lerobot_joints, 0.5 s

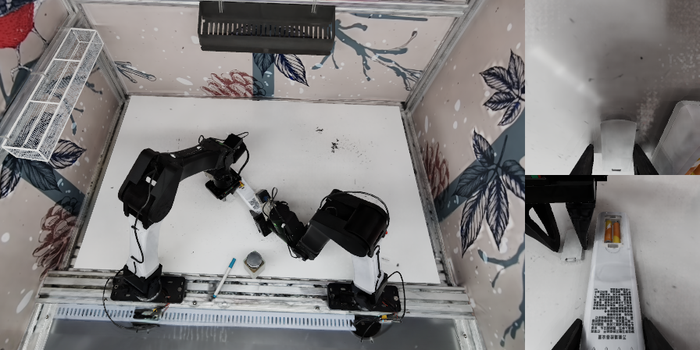R joints 54 113 26 57 13 6, 264 2 12, 66 56 -50, 64 -77 0, 49. L joints -29 117 78 -51 4 -75, 309 114 14, -6 -4 -100, 72 -70 -2, 34. Camera -134 -8 945, 49 0 -87, 4 -100 2
{"right_j1.pos": 53.8, "right_j2.pos": 113.4, "right_j3.pos": 26.5, "right_j4.pos": 56.8, "right_j5.pos": 13.1, "right_j6.pos": 6.4, "right_grip.pos": 54, "left_j1.pos": -29.4, "left_j2.pos": 117.1, "left_j3.pos": 77.7, "left_j4.pos": -50.9, "left_j5.pos": 4.4, "left_j6.pos": -75.5, "left_grip.pos": 37}

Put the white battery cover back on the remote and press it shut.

{"right_j1.pos": 53.8, "right_j2.pos": 114.1, "right_j3.pos": 26.1, "right_j4.pos": 51.7, "right_j5.pos": 13.0, "right_j6.pos": 6.2, "right_grip.pos": 28, "left_j1.pos": -29.6, "left_j2.pos": 117.6, "left_j3.pos": 77.7, "left_j4.pos": -51.1, "left_j5.pos": 4.2, "left_j6.pos": -75.4, "left_grip.pos": 16}
